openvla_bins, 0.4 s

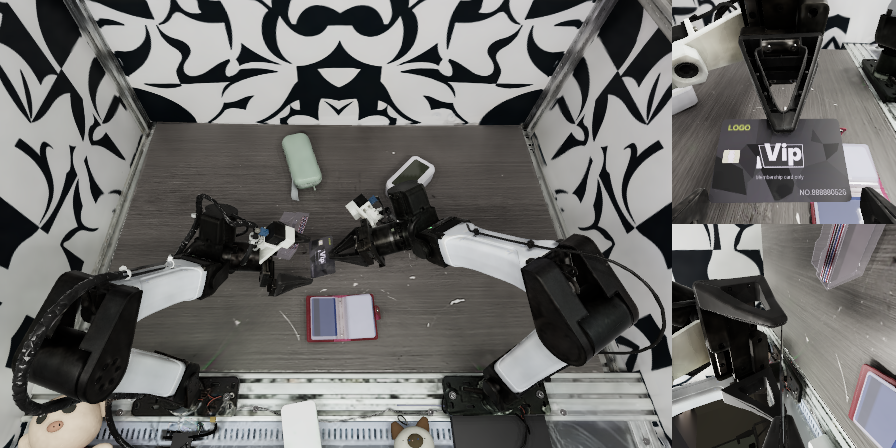R -2 61 770, -92 28 27, 37 46 81, 0. L -64 73 779, 96 7 28, 9 85 -52, 90. Camera 839, 1 -51 -86

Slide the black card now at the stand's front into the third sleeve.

128 128 128 127 128 128 0 129 128 128 128 128 128 255
